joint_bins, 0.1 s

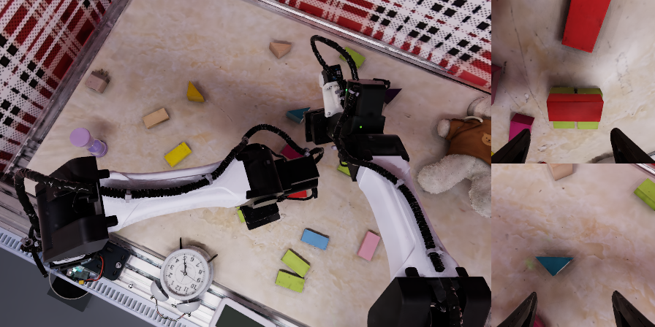R joints 25 122 92 -24 -8 -10, 484 -58 89, 46 36 -81, 61 -80 0, 73. L joints -50 118 91 -63 -1 -6, 250 9 64, -1 1 -100, -70 -71 0, 78. Camera 162 -9 766, 21 9 -97, 42 -91 1

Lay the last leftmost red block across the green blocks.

132 136 140 125 130 131 199 131 118 113 133 128 121 214
